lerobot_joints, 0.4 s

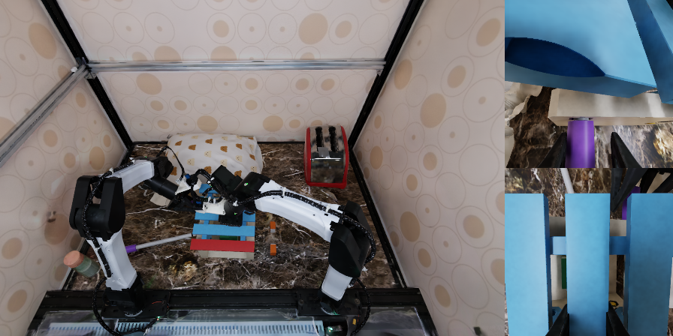R joints 56 97 85 -55 -1 -34, 225 26 179, 21 34 -92, 98 -5 20, 32. L joints -5 111 77 -66 52 89, 305 144 114, -19 -77 -61, -98 8 20, 40. Camera -151 -56 866, 64 -1 -76, -1 -100 0
{"right_j1.pos": 55.7, "right_j2.pos": 97.2, "right_j3.pos": 85.2, "right_j4.pos": -54.9, "right_j5.pos": -0.7, "right_j6.pos": -33.6, "right_grip.pos": 34, "left_j1.pos": -5.1, "left_j2.pos": 111.2, "left_j3.pos": 76.7, "left_j4.pos": -66.3, "left_j5.pos": 51.8, "left_j6.pos": 89.0, "left_grip.pos": 42}

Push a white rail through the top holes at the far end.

{"right_j1.pos": 55.7, "right_j2.pos": 97.2, "right_j3.pos": 85.3, "right_j4.pos": -55.2, "right_j5.pos": -0.4, "right_j6.pos": -33.2, "right_grip.pos": 23, "left_j1.pos": 2.8, "left_j2.pos": 105.0, "left_j3.pos": 71.0, "left_j4.pos": -68.6, "left_j5.pos": 45.6, "left_j6.pos": 93.4, "left_grip.pos": 42}
